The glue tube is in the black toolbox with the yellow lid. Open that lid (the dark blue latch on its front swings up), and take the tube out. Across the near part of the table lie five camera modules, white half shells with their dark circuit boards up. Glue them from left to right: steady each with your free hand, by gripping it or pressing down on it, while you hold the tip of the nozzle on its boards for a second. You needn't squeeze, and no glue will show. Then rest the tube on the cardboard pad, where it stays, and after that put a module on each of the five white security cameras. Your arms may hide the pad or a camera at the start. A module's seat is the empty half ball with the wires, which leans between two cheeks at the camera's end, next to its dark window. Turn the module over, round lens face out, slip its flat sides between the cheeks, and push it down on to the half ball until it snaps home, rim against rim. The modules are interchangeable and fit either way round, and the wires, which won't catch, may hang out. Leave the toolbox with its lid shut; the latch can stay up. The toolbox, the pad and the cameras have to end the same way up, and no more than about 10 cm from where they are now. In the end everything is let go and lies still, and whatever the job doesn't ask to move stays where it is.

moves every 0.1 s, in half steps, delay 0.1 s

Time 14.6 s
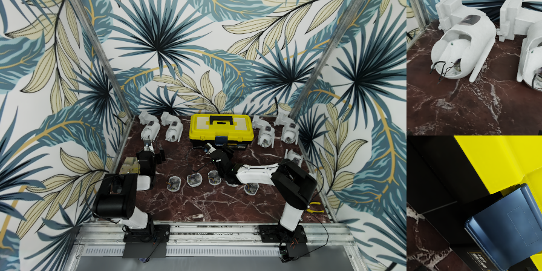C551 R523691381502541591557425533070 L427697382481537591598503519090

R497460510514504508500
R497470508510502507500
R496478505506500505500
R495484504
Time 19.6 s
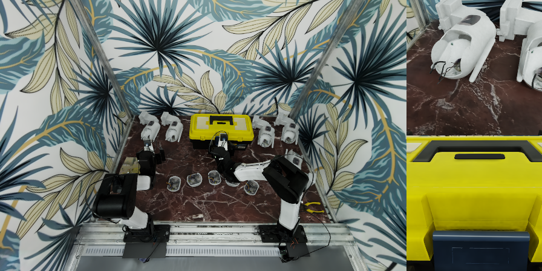C551 R522687389499527596600503500088 L427697382481537591598503519090

R504518505
R503510502
hold
hold
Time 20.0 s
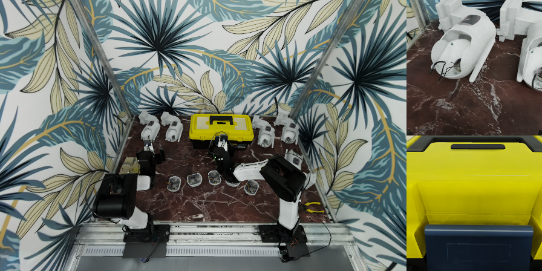C551 R523690390500527596600503499088 L427697382481537591598503519090

R500500500500502500495
R500502500498502499495
R500502500498502499492
R501502498498502499492
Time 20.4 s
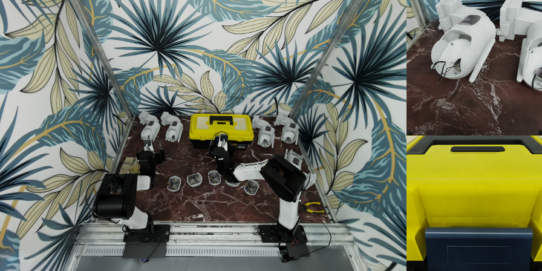C551 R523689390500527596600503499083 L427697382481537591598503519090

R504504498498502499492
R502506497498502496492
R502504497498500496492
R501504498500500497492
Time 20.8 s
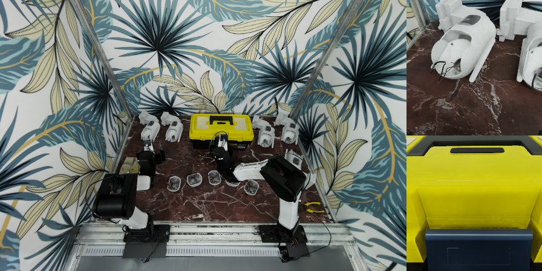C551 R523689390500527596600503499071 L427697382481537591598503519090

R503502500498500499492
R501502498500500500492
R500502500500500500492
R498500499500498500492
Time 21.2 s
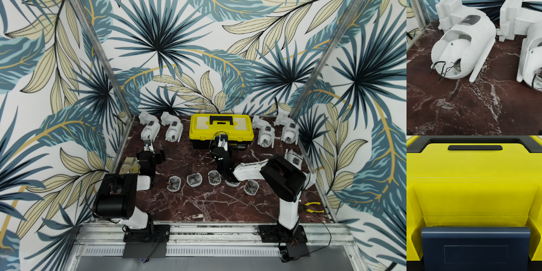C551 R523690390501527596600502498061 L427697382481537591598503519090

R500500500500498500495
R498500499500498500495
R498500499500498500506
hold
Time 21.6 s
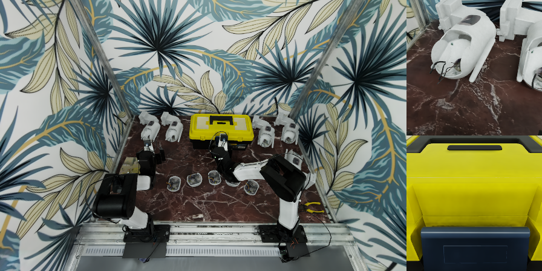C551 R523690390501527596600502498060 L427697382481537591598503519090

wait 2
R498498496491498498500
R500496493482498497500
R503496490474498495500
R504494488468498493500
R505470494468498496500
R504448498468498496500
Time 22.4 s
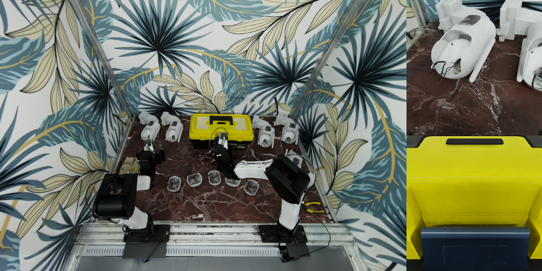C551 R523689389501537593600502498060 L427697382481537591598503519090

R504424508475498496500
R505406514482498497500
R507400520491498498500
R511398526
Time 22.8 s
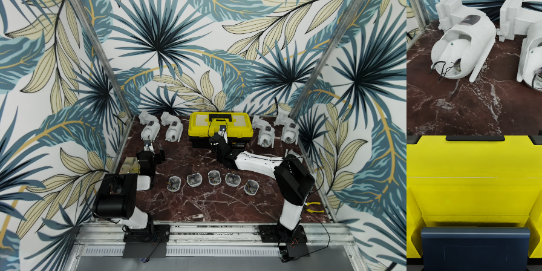C551 R522683391500550587600502499060 L427697382481537591598503519090

R513398530500500497500
R514396535
R514392545507502500500
R512396551509504502500
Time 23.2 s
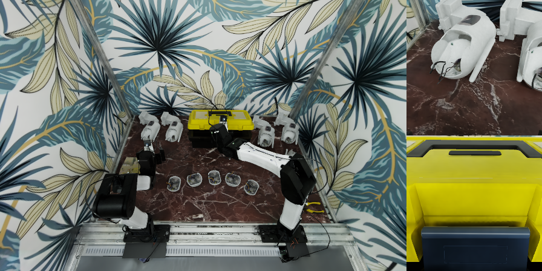C551 R522672396499553585600502500060 L427697382481537591598503519090

R508422539509506502500
R509446524508506503500
R507464510506506502500
R508466509508506503500
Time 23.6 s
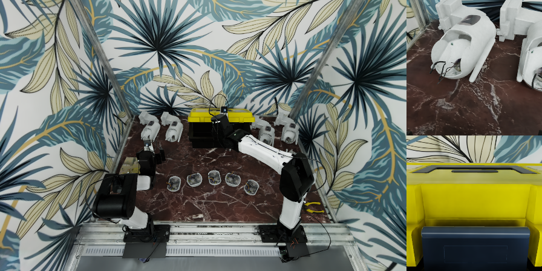C551 R522665401499553585600502500060 L427697382481537591598503519090

R508466509508506503500
R508466509509506502500
R508466509509506502500
R507468508509506502500
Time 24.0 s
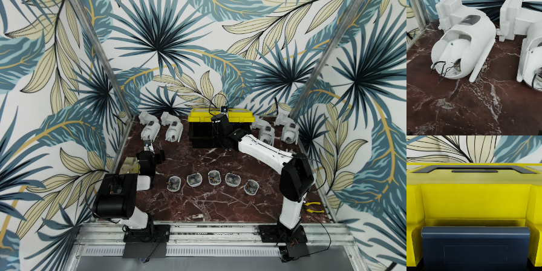C551 R523665401499553585600502500060 L427697382481537591598503519090

R507472508509504502500
R505478506508504503500
R505482504506504502500
R505484504506504502500
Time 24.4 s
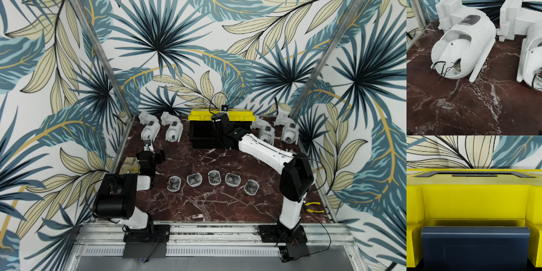C551 R523663401500552585600502499060 L427697382481537591598503519090

R505484504506504502500
R503488502
R502490501
R500492500
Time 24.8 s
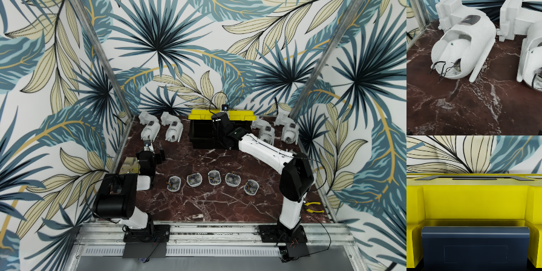C551 R523662402501551586600502498060 L427697382481537591598503519090

R500494500
R498494499
R498496499
R498496499
R498496499
R498496499
R498496499
R498496499
R498496499
R499478514504498501509
R498460529508496499500
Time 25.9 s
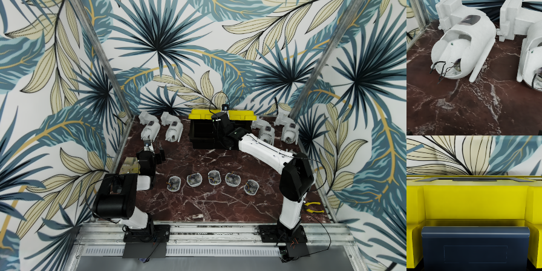C551 R524662402501550586600502498060 L427697382481537591598503519090

R499446544511496498500
R496454552510496500500
R493472557507496500500
R487482560507496500500
